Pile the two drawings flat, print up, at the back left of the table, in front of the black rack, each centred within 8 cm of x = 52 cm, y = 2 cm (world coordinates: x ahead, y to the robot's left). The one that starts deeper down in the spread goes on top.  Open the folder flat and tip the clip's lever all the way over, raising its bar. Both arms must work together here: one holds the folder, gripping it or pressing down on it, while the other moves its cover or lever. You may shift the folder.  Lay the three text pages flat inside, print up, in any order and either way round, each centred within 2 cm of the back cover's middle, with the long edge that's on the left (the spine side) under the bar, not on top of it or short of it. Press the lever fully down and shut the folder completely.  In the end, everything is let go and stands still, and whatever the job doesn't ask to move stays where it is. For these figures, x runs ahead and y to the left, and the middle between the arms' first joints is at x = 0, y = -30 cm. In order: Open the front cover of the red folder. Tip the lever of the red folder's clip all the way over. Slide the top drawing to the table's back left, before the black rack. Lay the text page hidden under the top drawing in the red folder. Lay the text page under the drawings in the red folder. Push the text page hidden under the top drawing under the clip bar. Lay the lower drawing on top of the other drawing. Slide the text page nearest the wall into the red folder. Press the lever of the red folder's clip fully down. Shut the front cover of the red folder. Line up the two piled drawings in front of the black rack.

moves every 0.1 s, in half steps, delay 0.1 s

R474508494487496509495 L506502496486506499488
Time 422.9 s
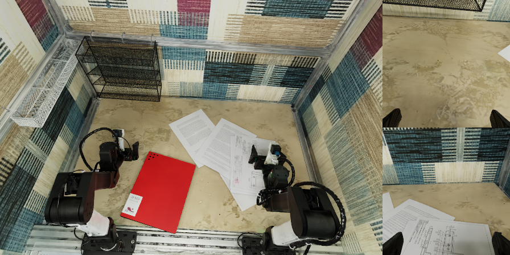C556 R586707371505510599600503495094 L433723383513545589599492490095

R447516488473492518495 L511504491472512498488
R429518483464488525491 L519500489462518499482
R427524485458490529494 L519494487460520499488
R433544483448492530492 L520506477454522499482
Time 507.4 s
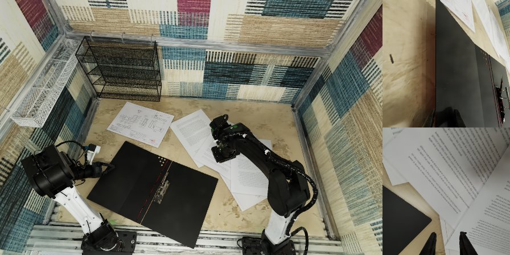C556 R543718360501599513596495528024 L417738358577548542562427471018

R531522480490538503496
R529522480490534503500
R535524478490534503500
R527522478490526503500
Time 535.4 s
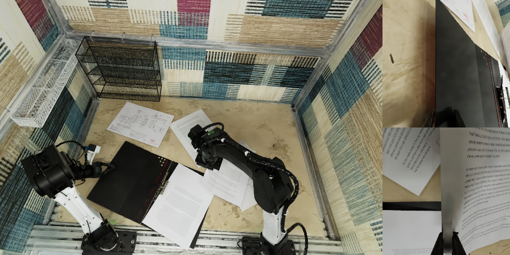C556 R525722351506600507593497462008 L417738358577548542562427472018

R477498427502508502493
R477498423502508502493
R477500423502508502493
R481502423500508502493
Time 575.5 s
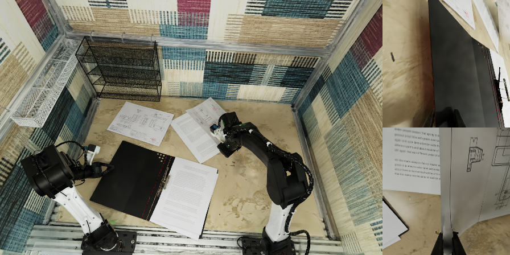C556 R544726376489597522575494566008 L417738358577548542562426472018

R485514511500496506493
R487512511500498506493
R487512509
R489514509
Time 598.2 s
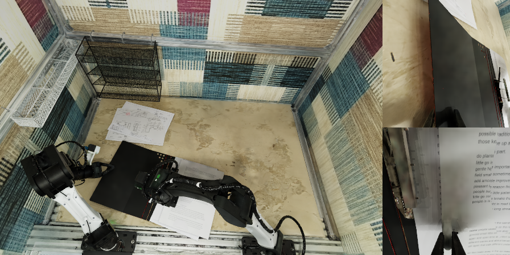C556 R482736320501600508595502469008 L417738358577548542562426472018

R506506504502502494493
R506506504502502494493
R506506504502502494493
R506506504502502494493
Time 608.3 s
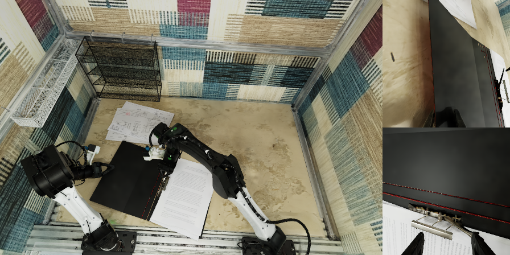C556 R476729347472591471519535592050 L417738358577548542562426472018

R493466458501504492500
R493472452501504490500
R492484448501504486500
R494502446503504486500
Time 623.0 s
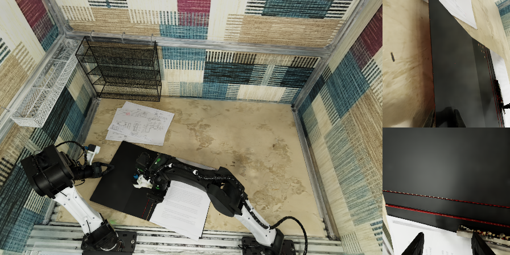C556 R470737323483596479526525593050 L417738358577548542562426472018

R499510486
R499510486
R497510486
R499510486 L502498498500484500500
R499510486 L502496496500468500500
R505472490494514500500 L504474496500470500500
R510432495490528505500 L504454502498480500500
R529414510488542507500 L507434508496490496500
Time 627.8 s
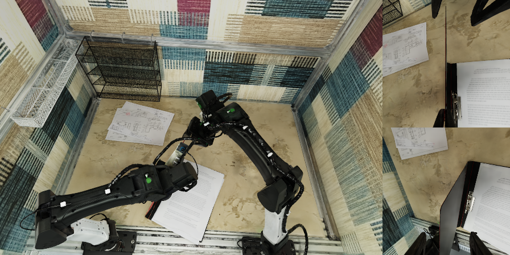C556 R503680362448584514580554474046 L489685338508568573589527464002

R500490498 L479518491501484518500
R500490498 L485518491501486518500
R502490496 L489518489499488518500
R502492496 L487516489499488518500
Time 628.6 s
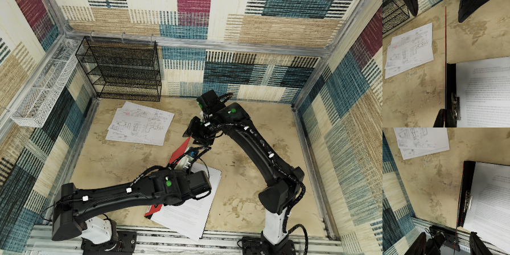C556 R503679362447583516579555474046 L493687337499565576587538469002

L474508494499490508500
L475508494497490508500
L475508494497490508500
L477508494497490508500
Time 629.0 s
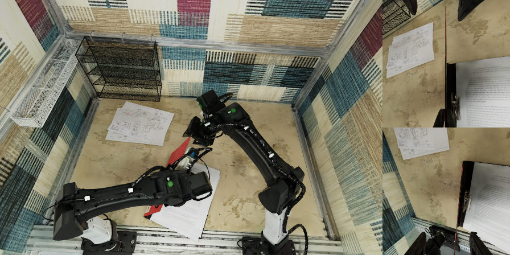C556 R503679362447583516579555474046 L493687337497565576587539470002

L480506495498492506500
L484504495498494504500
L488504497
L494502496
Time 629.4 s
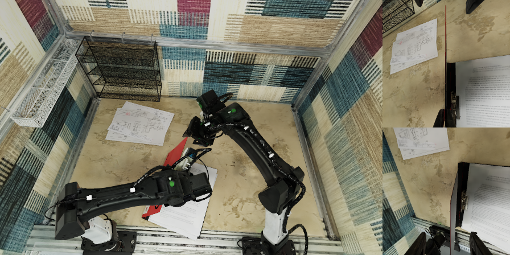C556 R503679362447583516579555474046 L490688336493565576587541473002

hold
hold
hold
hold
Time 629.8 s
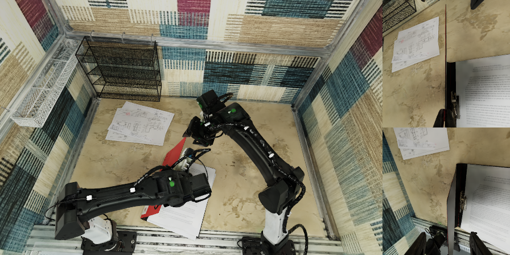C556 R503679362447583516579555474046 L490688336492565575587542474002

hold
R490518503498498494500
R482532505495498488500
R477544510495498484500
R477552510493498482500
R482550507493500482500
R494534506497502486500
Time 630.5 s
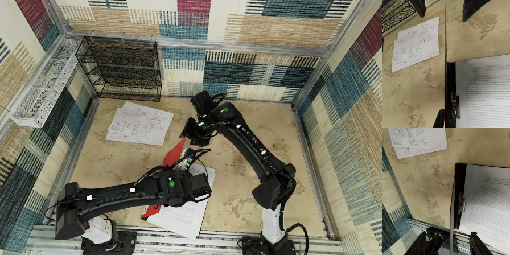C556 R499684363451586512583550474046 L490688336492565575587542474002

R496526506499502488500
R496524504499502488500
R492528507497502488500
R492532507497502486500
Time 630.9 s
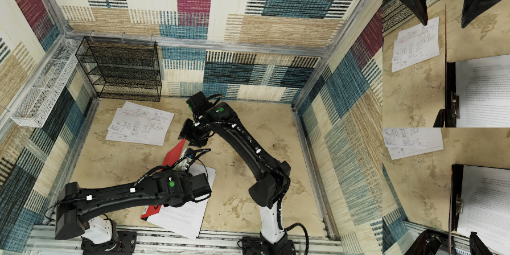C556 R498686363454588512584548474046 L490688336492565575587542474002

R492534507495502486500
R494534504497502486500
R498526502497502490494
R502522502497502492494
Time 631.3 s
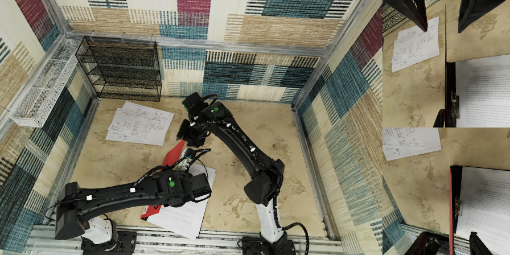C556 R497688364457589511585545474043 L490688336492565575587542474002

R502518502497502492488
R502518502497502492488
R502518502497502492488
R502518504498500494488
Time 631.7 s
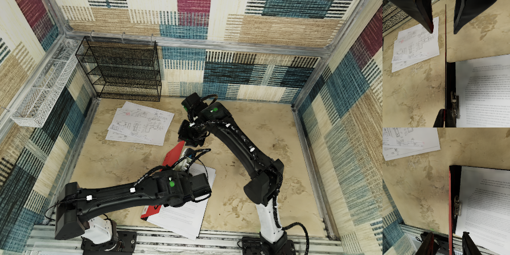C556 R497689364457590511586544473028 L490688336492565575587542474002

R500516502500500494488
R500510502500500496488
R500502500500500498491
R500500500500500500493
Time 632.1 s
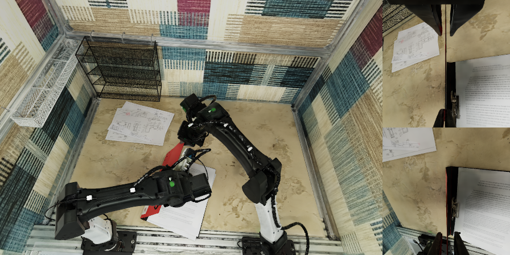C556 R497691364460591511587542473008 L490688336492565575587542473002

R500498500500500500495
hold
hold
hold
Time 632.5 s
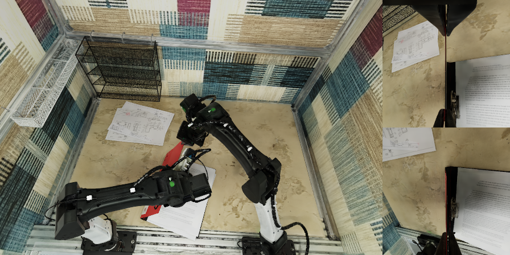C556 R497691364460591511587541473002 L490688336492565575587542473002

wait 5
L500500500500500500539
L500500500500500500539
L498498502500500500520
L498498502
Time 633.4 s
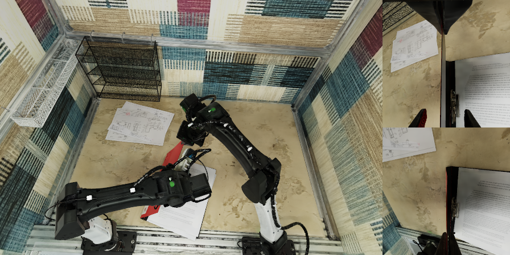C556 R497691364460591511587541473002 L490688336492566575587542472040

L498498504
L498498504
L489478483499498484500
L481460461494496470500
L481460461494496470500
R524514492505500516500 L462454469492496467500
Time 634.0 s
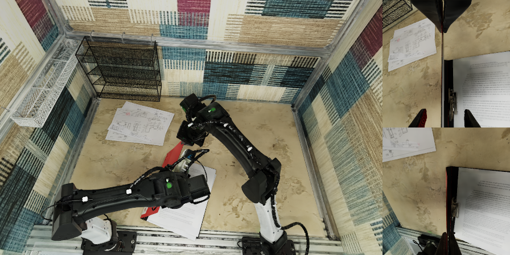C556 R497691364460591511587541473002 L489685332498568574589534471040

R549528487508500530500 L446454480489494465500
R547522485510498529500 L453466485490496471500
R538514495512498531500 L440474504492496476500
R526514500514496535500 L435486523493496484500
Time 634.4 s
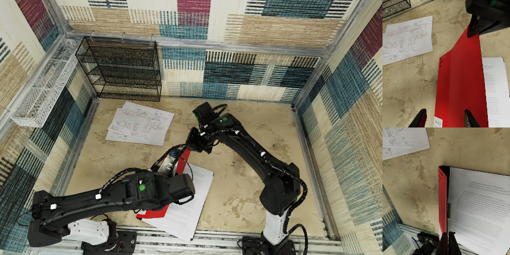C556 R504695361451586512582550473002 L483679329507569572593520471040

R537526491512498535500 L426490535493498486500
R528516494510498525500 L456486523495504488500
R526516494510498527500 L462482523497508486500
R528520492512498529500 L462484527497510486500
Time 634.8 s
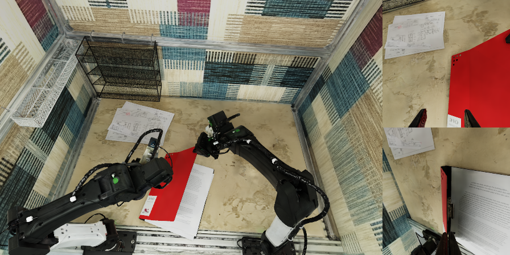C556 R509700360438577516573564475002 L471677334507572569596514475040

R543532487512498531500 L445482538497508484500
R529518490510498523500 L466480524501510486500
R526516492512498525500 L480482533503516484500
R527522490512498529500 L487490547501518482500
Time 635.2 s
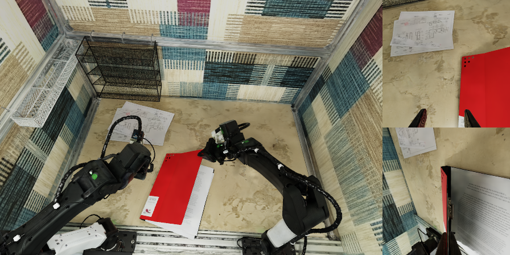C556 R514705358429567519564574478002 L460676339509573567597509477040

R537536485512500533500 L471494566501512480500
R535538488512500527507 L497496574503518484495
R529534490510498521507 L528504582505526488495
R526532492509498515505 L546512591507528489494
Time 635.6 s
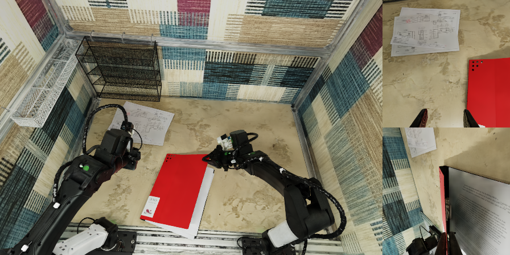C556 R520714356421557522553582479006 L453679349513576563597503477036

R520528497511496511509 L547514595509522489494
R518536497510496503509 L543508595513518491494
R518542497508496499505 L545504595515516491494
R512528497510496499500 L533492574515512491494
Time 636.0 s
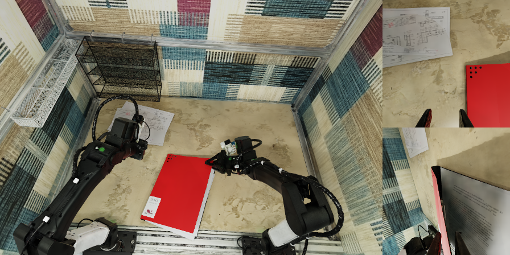C556 R523719355419555522550584478014 L457686359518579558595501469029

R510530497508496495511 L531488576517508491494
R510532497507496491511 L532484584517508491494
R514542497505496488505 L537490600517508491494
R512536497503498490500 L528482582517506491500
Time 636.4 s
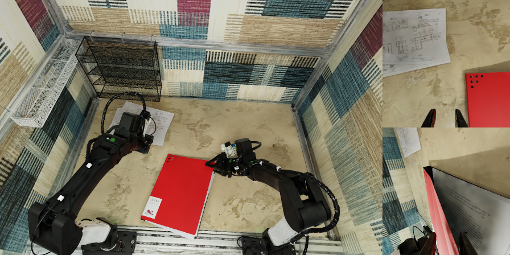C556 R524724355420556521552583479025 L461692368520581556594501466020

R514538497503498488506 L528482580519508491494
R514538497503500486506 L528480584519508489494
R514544495501500482500 L533490602517508491500
R512536495501500486500 L528486582515506491500
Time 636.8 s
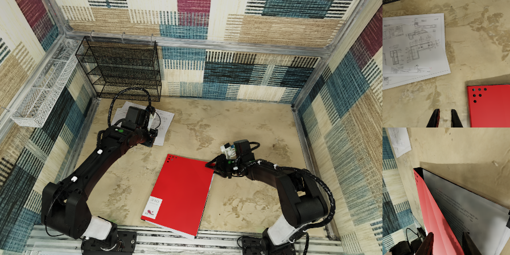C556 R525728355422560521556580479030 L464697378521581555593500464012

R518532493501500484500 L528490578515506491500
R522530492501498482500 L528488582517506491500
R525530490499498480500 L531494600519506491500
R521526490499498484500 L524492581517504491500
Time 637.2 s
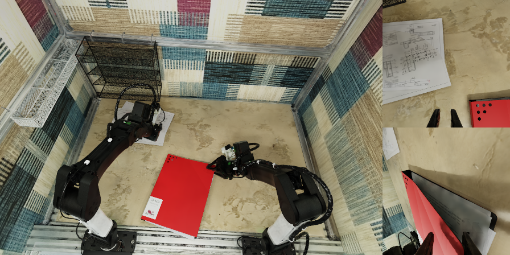C556 R527733354427566520562575478030 L467703389522581554592500462012

R524518492499498486500 L522496579516504493500
R526512494501498488500 L524494583516504493500
R532510494501498488500 L527500600517504491500
R528506496501500490500 L522496579515504491500
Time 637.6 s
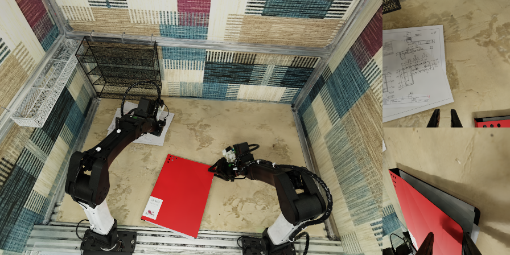C556 R529735352430569518565572477030 L469708397523581553592500461012

R532492494503498492500 L519502575516502493500
R537478491504498494500 L522500581516504493500
R545464489506498494500 L527504598518504493500
R533464492506498496500 L522498579516504493500
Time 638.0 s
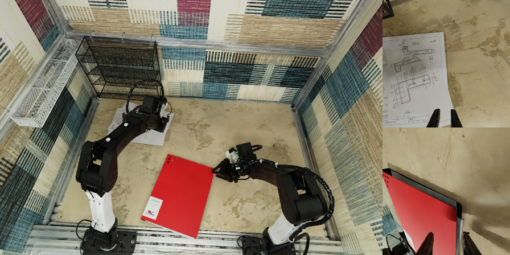C556 R535735351433572517568569475030 L472715407523581553592500460012

R531450484503496488511 L517502575514502493495
R534438474499496480511 L518502579514502493495
R542428467496496474505 L522504591514504493500
R540440469496498476500 L517506575512504493500
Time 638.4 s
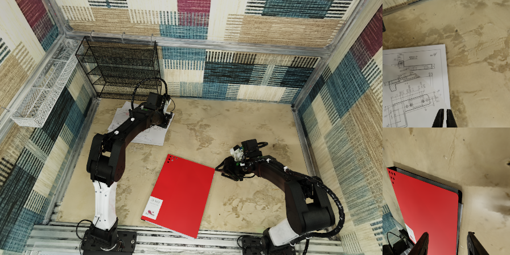C556 R538725350436575518571566477041 L475721417523581554592500460004

R542458463492498476506 L514506563510504493496
R541474459488500477507 L512500555510502493500
R537474461490500479500 L514494555512502493500
R534468470495500480500 L511496547510502493500
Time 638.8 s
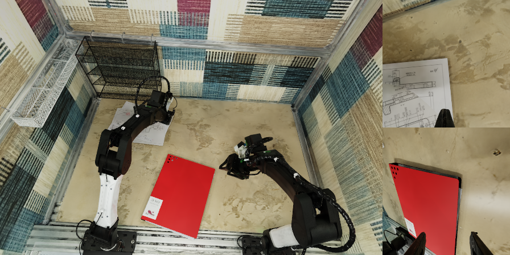C556 R542718347443581515577559475047 L477725423524581554591500459000

R528470476497498484500 L509496541508502495500
R527476480497498486500 L507494538508502495507
R525482480497498488500 L507490536508502495500
R523482480499498488500 L504490532508502495500
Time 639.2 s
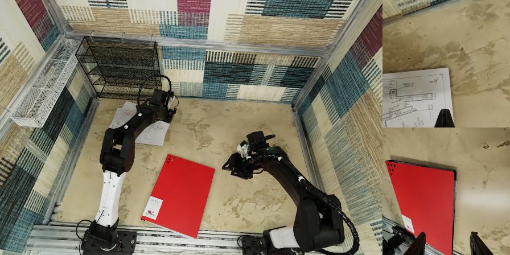C556 R544715345447584513580555474047 L478727427524580554591500459000

R521480482499500488500 L504490532508502495500
R521476486501500490500 L504492532508502495500
R517482489501498492500 L504492528506502496500
R515488489502498494500 L502488524506502496500
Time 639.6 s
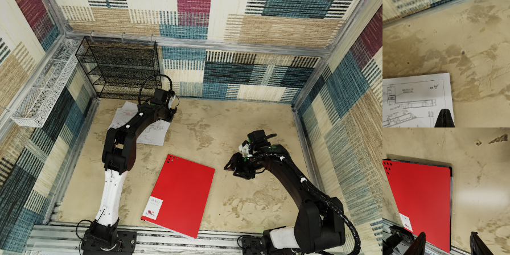C556 R546712344450586512581551473047 L478729429524581554591500459000

R513492491502498494500 L501484520508502493500
R512492493504498494500 L501482518508502493500
R512492495504500496500 L501482520508502493500
R510492495 L501482518508502495500
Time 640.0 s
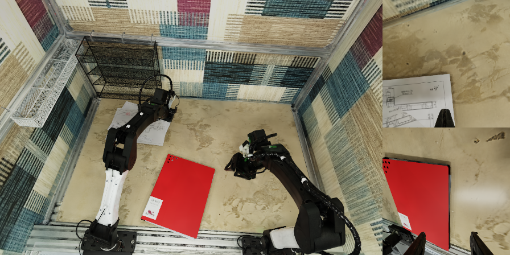C556 R546712343451586511582550473047 L478729429525581554591500458000

R508492495 L501482518508502495500
R506496496 L503486514508502495500
R504500498 L505492510506500498500
R502502500 L505496508
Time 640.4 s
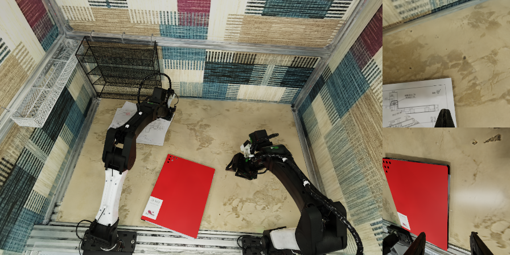C556 R547711343452587513583550474047 L478728431526579555591499458000

R502502500 L502498504
hold
hold
hold
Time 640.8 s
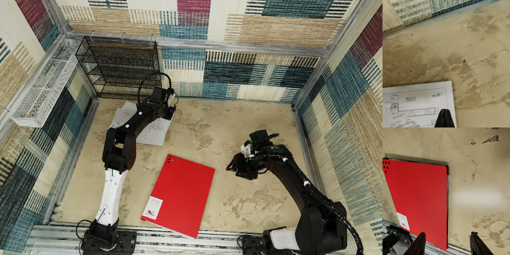C556 R548711343452587513583550474047 L478727432527578556591499458000

hold
L502522504
L504542506
L504540506
L502546502
L500542500
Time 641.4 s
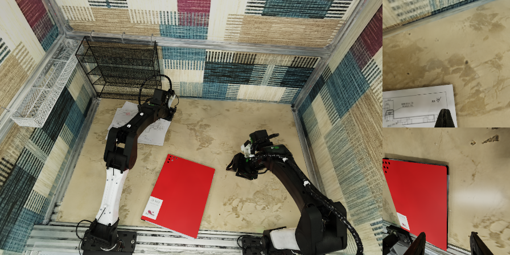C556 R548711343452587513583550474047 L479732433527578557591499458000

L500542502
L500540498
L500542494
L497538490
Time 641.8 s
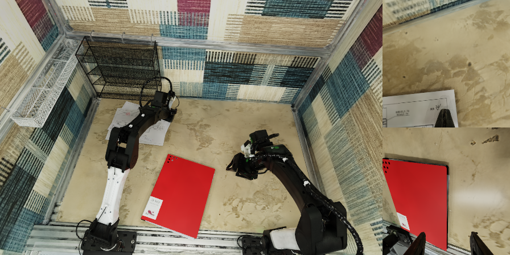C556 R548711343452587513583550474047 L479735435527577558591500458000

L497530490
L495530490
L495532490
L495538488
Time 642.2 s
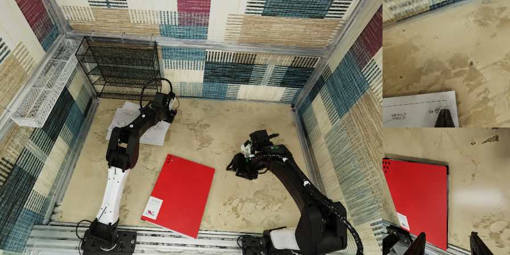C556 R548711343452587513583550474047 L479737435527577558591500458000

L495542488494500500500
L497536488494500500500
L497528488
L497520488
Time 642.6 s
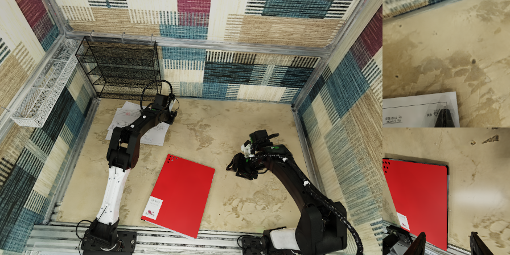C556 R548711343452587513583550474047 L479740435527577558591500458000

L497518488
L497518486
L497518486
L497516488
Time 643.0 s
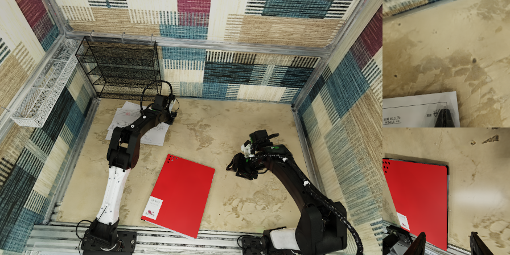C556 R548711343452587513583550474047 L479741435527577558591500458000

L497508492
L499508492
L497508492
L497506492
